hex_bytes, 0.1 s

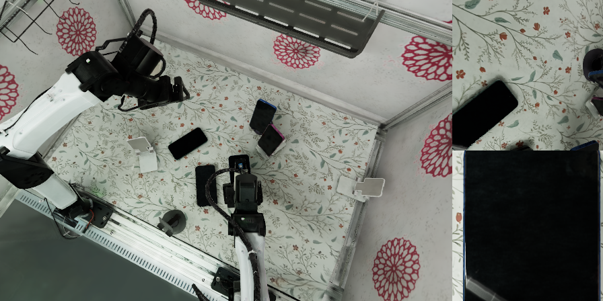R 50 776 125, -1 84 54, 100 -5 8, 71. L -159 606 353, 39 88 26, 92 -40 -2, 92. Camera 853, 0 95 30, 100 0 0

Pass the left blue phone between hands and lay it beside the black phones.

7D38168318107C28136778007FE80B804800809015
